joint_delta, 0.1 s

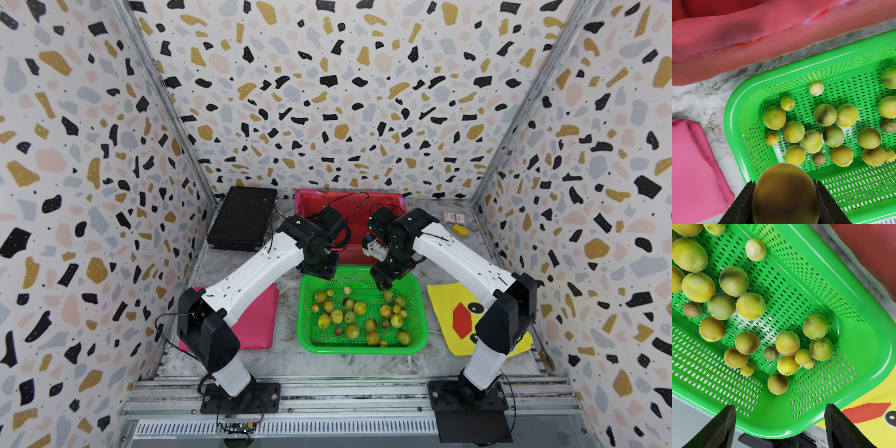R joints 37 102 97 -83 -4 0, 257 -96 187, -3 6 -100, 62 -78 -7, 60. L joints -39 96 94 -75 -3 -21, 276 90 208, 22 -12 -97, -30 -95 5, 39. Camera -121 69 891, 64 -2 -77, -1 -100 2

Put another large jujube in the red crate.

R539514436520476518501 L547527546550506560496
